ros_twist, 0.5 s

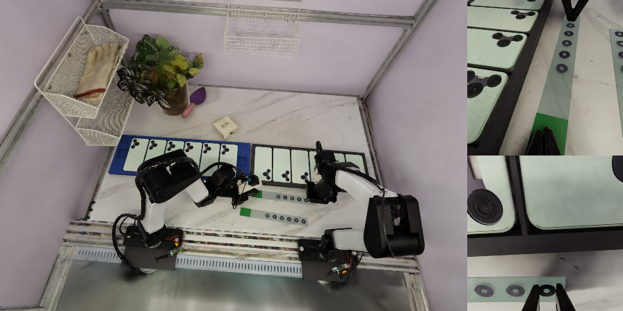R 184 -274 15, -1 0 -100, -6 -100 0, 13. L 197 -47 14, 16 -86 -48, -98 -18 -2, 2. Camera -158 34 919, 49 1 -87, 7 -100 2

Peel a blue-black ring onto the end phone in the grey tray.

right_twist: {linear: {x: 0.005, y: -0.018, z: 0.107}, angular: {x: 0.00, y: 0.01, z: 0.00}}
right_gripper: {position: 0.007}
left_twist: {linear: {x: 0.000, y: 0.000, z: 0.000}, angular: {x: -0.01, y: 0.00, z: 0.00}}
left_gripper: {position: 0.002}
